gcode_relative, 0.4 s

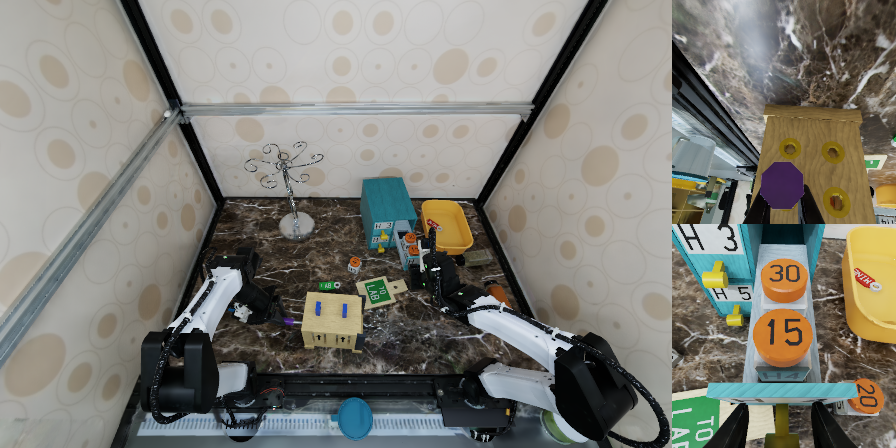R 325 -189 132, 80 9 -60, 10 -99 0, 42. L 161 217 119, -13 -51 -85, 99 -9 -10, 17. Camera -137 68 883, 65 0 -76, 0 -100 1

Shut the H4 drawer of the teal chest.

T1 G91 G1 X44.4 Y0.8 Z-5.5 A-0.5 B1.2 C-0.3 S41.6
T2 G91 G1 X0.0 Y0.0 Z0.0 A0.0 B0.0 C0.0 S0.0
